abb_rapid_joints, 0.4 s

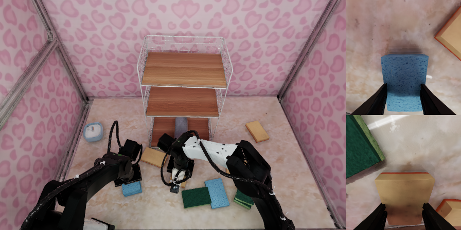R joints 51 128 97 -58 0 -114, 268 29 17, 1 1 -100, 26 97 1, 57. L joints -19 80 40 -40 -7 -33, 237 246 37, 19 6 -98, 27 -96 -1, 60. Camera -111 55 885, 64 0 -77, 0 -100 -1
T_ROB_R: MoveAbsJ [51.0,127.6,96.7,-58.1,0.5,-114.0], vmax, fine, tool0;
T_ROB_R: g_MoveTo 56.7;
T_ROB_L: MoveAbsJ [-18.7,79.9,39.8,-40.1,-6.8,-33.4], vmax, fine, tool0;
T_ROB_L: g_MoveTo 59.6;

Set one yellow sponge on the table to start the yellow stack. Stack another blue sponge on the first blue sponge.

T_ROB_R: MoveAbsJ [51.0,127.7,96.9,-58.8,0.6,-114.2], vmax, fine, tool0;
T_ROB_R: g_MoveTo 16.3;
T_ROB_L: MoveAbsJ [-18.9,80.0,40.0,-39.7,-6.6,-33.2], vmax, fine, tool0;
T_ROB_L: g_MoveTo 19.2;
